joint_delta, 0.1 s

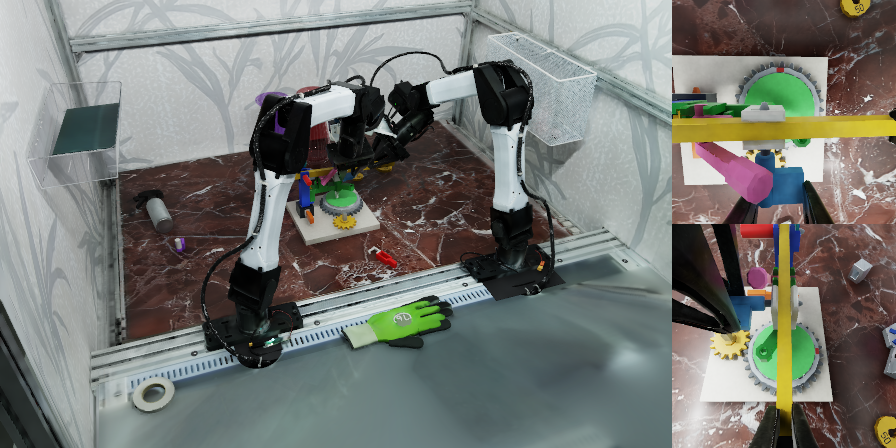R joints 14 106 78 -45 -48 -70, 346 -90 132, -1 77 -64, 100 2 2, 10. L joints -51 113 102 -66 -13 -51, 300 -8 140, 30 -3 -95, 2 -100 4, 29. Camera -805 397 861, 76 -26 -60, -32 -95 0

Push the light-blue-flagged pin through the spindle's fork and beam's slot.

R500500500500500500490 L502504508491501505471
